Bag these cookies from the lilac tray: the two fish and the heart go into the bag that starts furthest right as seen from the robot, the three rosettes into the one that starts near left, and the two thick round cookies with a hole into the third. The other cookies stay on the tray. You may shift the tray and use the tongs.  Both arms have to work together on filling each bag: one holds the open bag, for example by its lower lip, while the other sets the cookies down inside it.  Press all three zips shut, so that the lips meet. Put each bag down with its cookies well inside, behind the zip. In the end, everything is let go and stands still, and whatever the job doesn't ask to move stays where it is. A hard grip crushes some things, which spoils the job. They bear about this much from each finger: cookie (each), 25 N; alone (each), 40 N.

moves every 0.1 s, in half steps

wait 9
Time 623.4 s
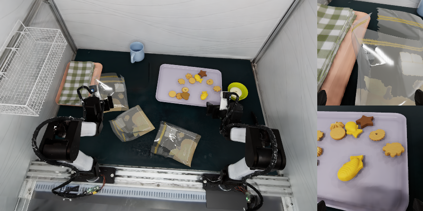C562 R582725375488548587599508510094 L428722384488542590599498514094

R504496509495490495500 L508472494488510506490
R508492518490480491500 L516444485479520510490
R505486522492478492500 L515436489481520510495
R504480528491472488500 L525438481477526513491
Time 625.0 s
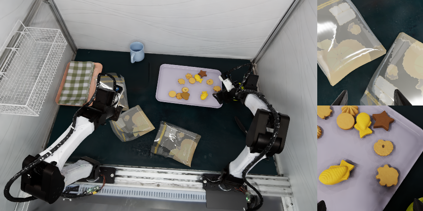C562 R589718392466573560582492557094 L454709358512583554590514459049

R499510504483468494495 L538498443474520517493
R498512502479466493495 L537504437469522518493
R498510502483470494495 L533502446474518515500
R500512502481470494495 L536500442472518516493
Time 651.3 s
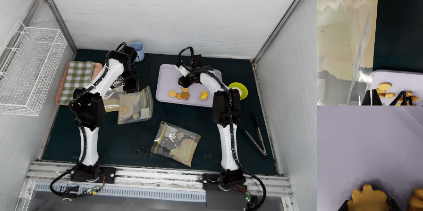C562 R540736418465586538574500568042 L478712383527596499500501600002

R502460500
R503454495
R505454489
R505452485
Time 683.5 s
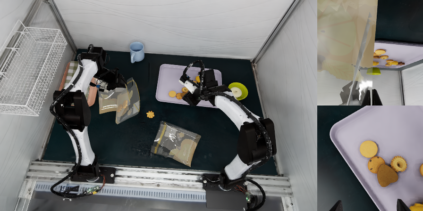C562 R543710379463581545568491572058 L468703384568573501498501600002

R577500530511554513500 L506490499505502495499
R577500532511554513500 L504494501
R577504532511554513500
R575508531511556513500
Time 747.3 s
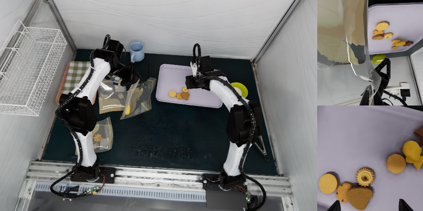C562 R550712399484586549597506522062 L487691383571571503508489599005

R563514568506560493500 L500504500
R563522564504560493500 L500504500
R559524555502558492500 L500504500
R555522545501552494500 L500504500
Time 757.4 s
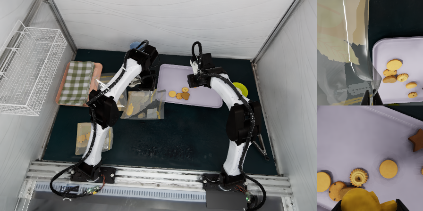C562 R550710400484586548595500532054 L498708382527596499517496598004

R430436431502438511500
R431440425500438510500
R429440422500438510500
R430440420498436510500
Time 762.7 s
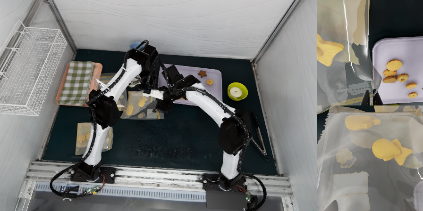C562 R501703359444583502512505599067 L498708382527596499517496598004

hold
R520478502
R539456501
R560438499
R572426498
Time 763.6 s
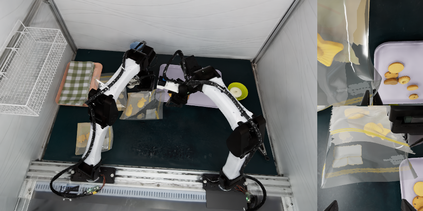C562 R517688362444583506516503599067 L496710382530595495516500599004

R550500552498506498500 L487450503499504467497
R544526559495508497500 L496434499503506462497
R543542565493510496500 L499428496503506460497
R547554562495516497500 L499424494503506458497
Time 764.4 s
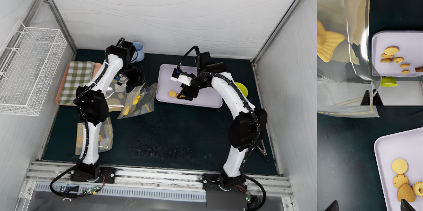C562 R532698375447584513532506595065 L489704385557581489516502599004

R560572561505530495500 L497424487500508457497
R560574563506530493500 L501432486501506467497
R560572563508530494500 L507440485503506478497
R554570559508528494500 L514448485505504485497
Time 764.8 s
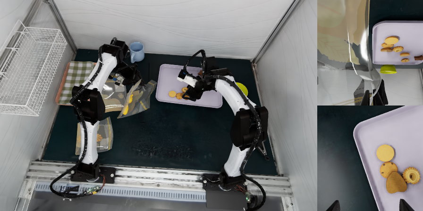C562 R540708381451585520544504590063 L487701385566574487516502599004

R542560549505522495500 L514452485507504487497
R535558545503520495500 L513454487507504489497
R530558540503518495500 L511456488507504489497
R529564533501518494500 L510460490506502491497
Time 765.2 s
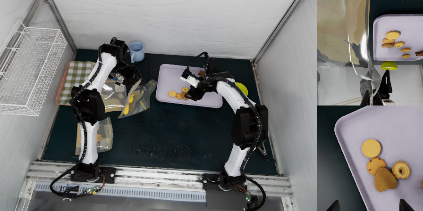C562 R544713384453584527551502586063 L488698385568572487517501598004

R530562529499516494500 L508468492505502495497
R526554529499514494500 L505482495
R524548528499514494500 L503494497
R523546524499512494500
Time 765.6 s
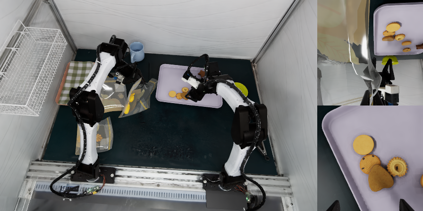C562 R546716386455584529555501584063 L489694384570571488518499598004

R524548522497512495500 L500504502
R524550522497512495500 L500504502
R524548520497512495500 L499504504
R521544517497510495500 L500504502
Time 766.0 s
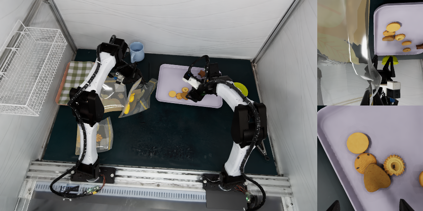C562 R547719387456584531558501582063 L489694384570571488518498598004

R519536515497508495500 L500504502
R517534514497506495500 L500506502
R515534514497506495500 L500506502
R516534512497506495500 L500506502
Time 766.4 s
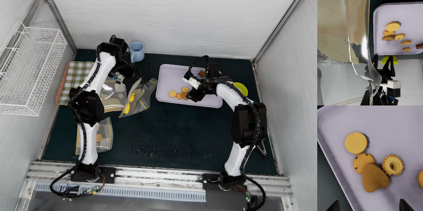C562 R548720388456584531558500581063 L489694384570571488518498598004

R516534512495506495500 L500506502
R514528509495504495500 L500506502
R509516506 L500506502
R503500505 L500506502
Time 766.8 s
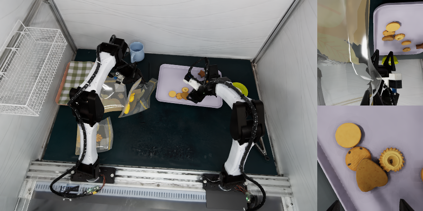C562 R550725388459586529560502580063 L489694384570571488518498598004

R499490506 L500506502
R499490506 L500504502
R497490505 L500504502
R497490505 L500504502
R497490503 L500504502
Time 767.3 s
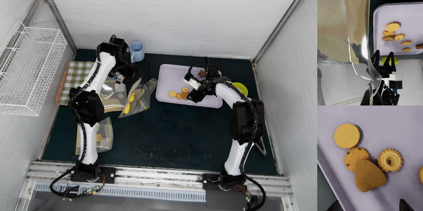C562 R550724389459586530560501580063 L489694384570571488518498598004

R498494502 L500504502
R498496500 L500504502
R500496500 L500504500
L500504500
L500504500
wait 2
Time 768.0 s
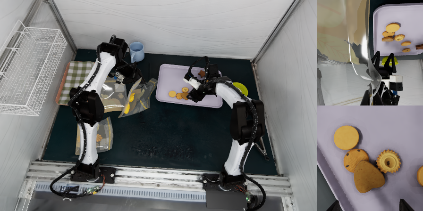C562 R549724389459586531560500580063 L489694384569571488518498598004

hold
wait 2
R492526506 L506508499500500508497
R484554515 L511516496502498517497
R481568520 L513520497503498521497
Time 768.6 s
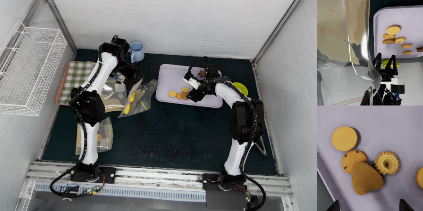C562 R549726391459586531560500580063 L490696383566574488519499598004

R481576518 L517524498506496526497
R478566514 L514528501507494532497
R481544510 L514532503508494537497
R488534508 L514534503510492539497
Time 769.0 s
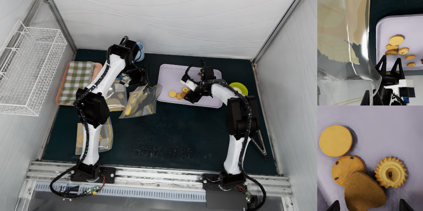C562 R547733392458586531560501580063 L494699382556582489520499598004

R493528503500502498495 L511534507512492540497
R496528499500502498495 L508536508511490541497
R497530497498502500495 L508536512511490541497
R495532493496502499495 L508536512511490541497
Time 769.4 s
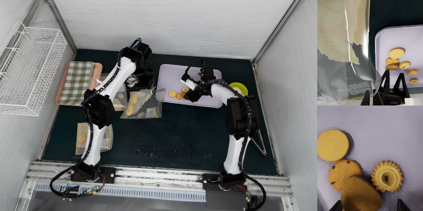C562 R547732394458585533560499580057 L499705381538592495520497598004

R496534491494502499495 L498526510509492531497
R496534489494502499495 L488514506504492519497
R496534489494500499495 L481504504501492513497
R496534489494500499495 L483500504500494508497
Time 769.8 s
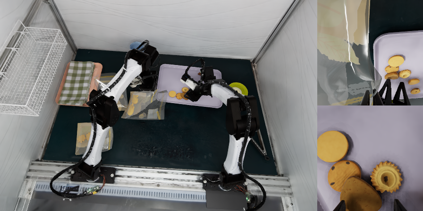C562 R547732394458585533561499579050 L500708381530595498520496598004

R496534489494500499495 L485500505501494506497
R497532487494500499495 L487500505501494504497
R498522491497500497495 L491500502
R500520492497500497495 L494500501
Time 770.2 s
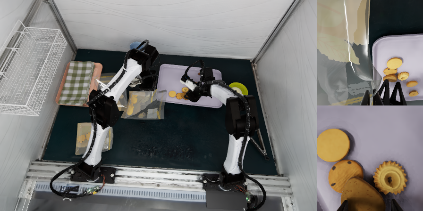C562 R546734394457585532561500580044 L499708382528596499518496598004

R501520494 L494500499
R501520494 L496500499
R501520494 L496500499
R501520494
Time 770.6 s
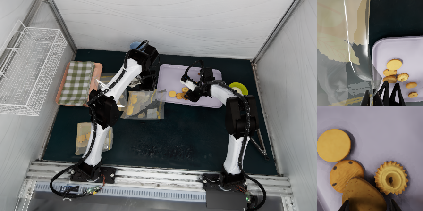C562 R546734394457584532561501580042 L499708382527596499518496598004

R503520495
R503520495497502495495
R503520495499502496495 L500496498
R503520495499500496495 L502494500
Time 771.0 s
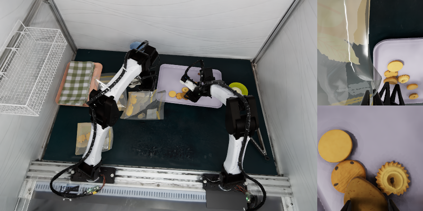C562 R546734393456584532561502580038 L498709382527596498517497598004

R503520497499500496495 L502494500
R505520497499500494495 L502490502
R505520497499502494500 L502492502
R507520497499502494500 L502492502
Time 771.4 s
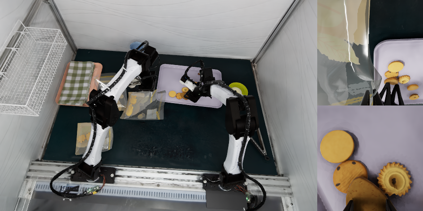C562 R545734393456584531560502580033 L498709382527596498517498598004

R507520497499502494500 L502492502
R507520497499502494500 L502492502
R507500497499502494495 L502492502
R507484497499502494495 L502492500
R508480500499502494495 L502492500
R511470496500502492495 L502494500
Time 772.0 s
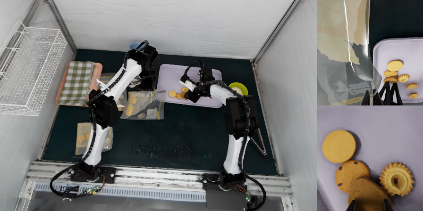C562 R545734392456584530560503580027 L498708382527596498517497598004

R512464492501502494495
R515458489501502494495
R515454489
R512448491
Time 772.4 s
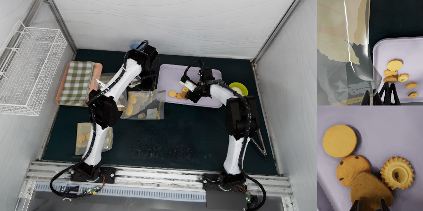C562 R546733391459586529561502579022 L498708382527596499517497598004

R510446490
R510448490
R509450490
R508458492
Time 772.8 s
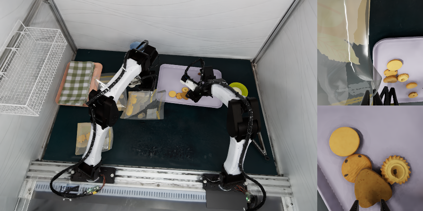C562 R546730390459586530561502579022 L498708382527596499517496598004

R508464492
R508468494
R508470494
R507468495
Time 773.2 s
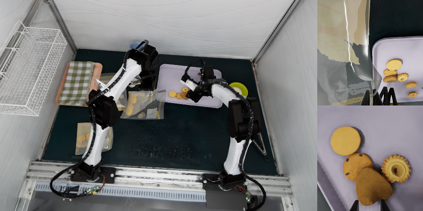C562 R546729390459586529561502579022 L498708382527596499517496598004

R507468495
R506470499
R504482499
R502496498
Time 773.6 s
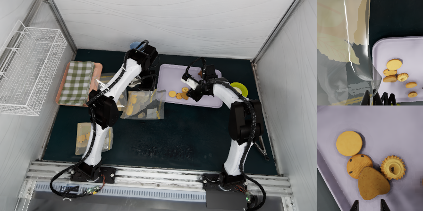C562 R546725389459585531561500579022 L498708382527596499517496598004

R502504498
R502504500
hold
hold
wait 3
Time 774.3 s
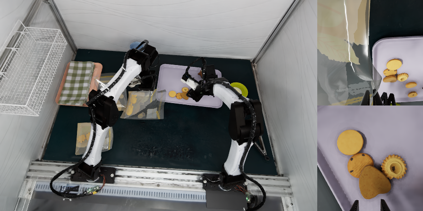C562 R547725389459586531561500579022 L498708382528596499517496598004

hold
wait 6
R504500501500500500519
R510498500500500500519
R515496499500500500511
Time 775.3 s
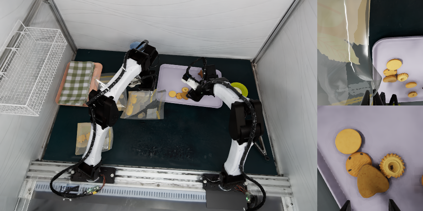C562 R548725389459586531561500579040 L498708382528596499517496598004

R515494497500500500521
R513490495500498500521
R512488494500498502511
R506488493
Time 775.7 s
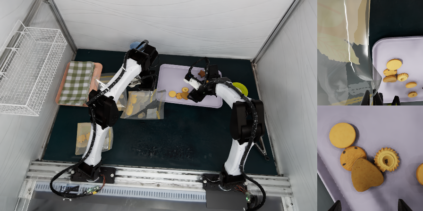C562 R551725390460586531562500579060 L498708382528596499517496598004

R501486494
R495486495
R493486494
R493486496
R493486496
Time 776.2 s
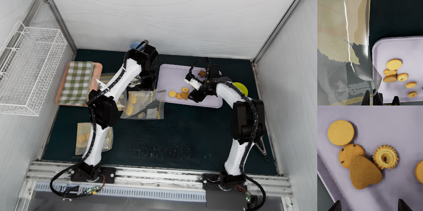C562 R551725389460586531561500579060 L498708382528596499517496598004

R493486496
R495486497
R494486499
R496488499
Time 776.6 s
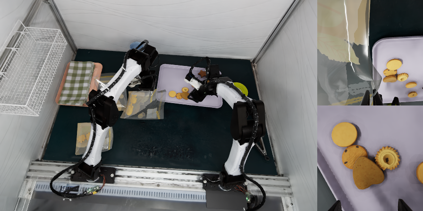C562 R551724389459586531561501579060 L498708382528596499517496598004

R498494500
hold
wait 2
R490528508
R478554517
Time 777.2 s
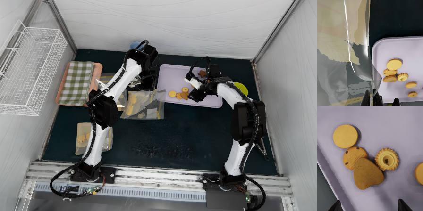C562 R551723389458585531561501579060 L498708382528596499517496598004

R472574524
R472584522
R476584517495502497500
R487560513
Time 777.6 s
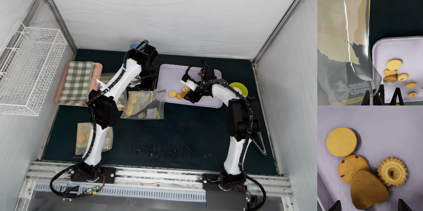C562 R546731392457585531559501581060 L498708382528596499517496598004

R493544513
R500536510498506498495
R500534508499506496495
R501536504497504495495
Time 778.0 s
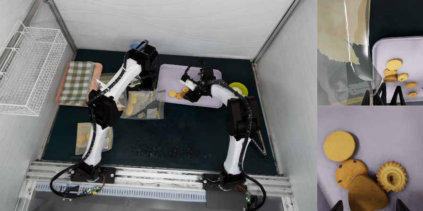C562 R546731393457584532559500580056 L498708382528596499517496598004

R502538502495504495495
R502538500495504495495
R502534498495504497500
R502520500
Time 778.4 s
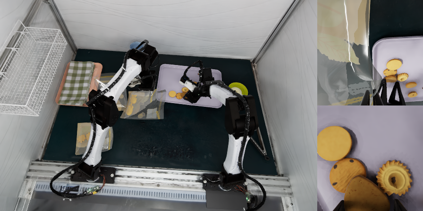C562 R546735393459586531560500580051 L498708382528596499517496598004

R502508500
hold
R500504500
R500506498
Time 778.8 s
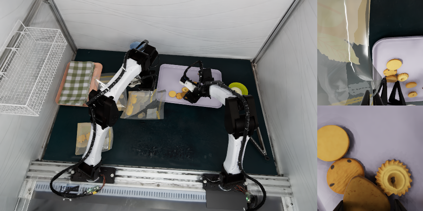C562 R546736393459586532561500579051 L498708382528596499517496598004

R500506498500500500495
R501504496498500500495
R500502498498500500495
R500502498500500500495
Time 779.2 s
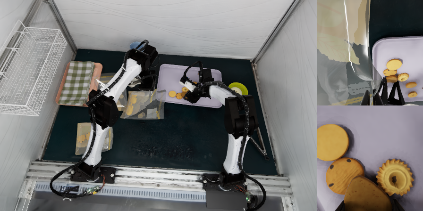C562 R546736393459586532561500579047 L498708382528596499517496598004

R500502498500500500495
R498502498500500500495
R500502498498500500507
hold
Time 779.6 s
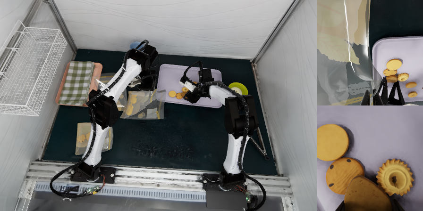C562 R546736393459586532561500579047 L498708382528596499517496598004

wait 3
R500482498
R500462498
R504438484
R508414473
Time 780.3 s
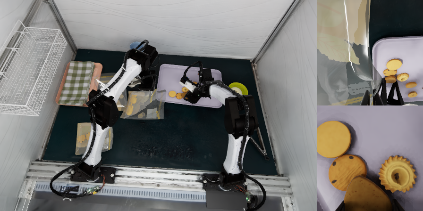C562 R546736391460587529561502579047 L498708382528596499517496598004

R505416479
R502424490508498502500
R502448498508498502500
R502464498
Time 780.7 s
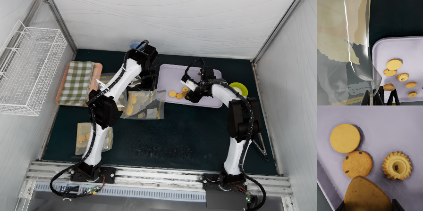C562 R547730389460587529561502579047 L498708382528596499517496598004

R502466502506498501500
R501466504508500502500
R501466506508500502500
R501468506508500502500
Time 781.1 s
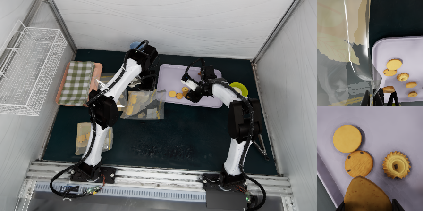C562 R547727389460586530561501579047 L498708382528596499517496598004

R501480504
R500494502
R500502502
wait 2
R484464488500488502500
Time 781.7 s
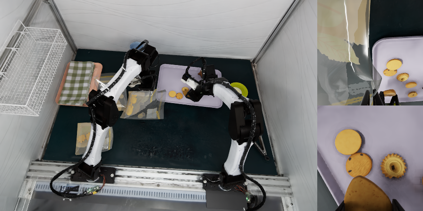C562 R547725389460586531561500579047 L498708382528596499517496598004

R469426474499476504500
R454394461499466506500
R438376447500458508500
R428380428496456507500
